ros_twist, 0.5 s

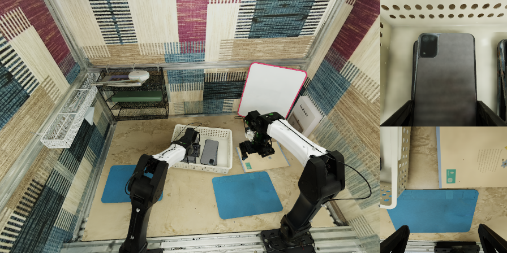R 318 -249 152, -2 -1 -100, 0 -100 1, 92. L 475 33 40, 54 -16 -83, -30 -96 -1, 77. Camera -72 88 879, 65 -7 -76, -14 -99 -2

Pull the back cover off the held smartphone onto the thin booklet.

right_twist: {linear: {x: 0.000, y: 0.000, z: 0.000}, angular: {x: 0.00, y: 0.00, z: 0.00}}
right_gripper: {position: 0.092}
left_twist: {linear: {x: -0.033, y: -0.008, z: 0.163}, angular: {x: 0.02, y: -0.06, z: -0.04}}
left_gripper: {position: 0.060}
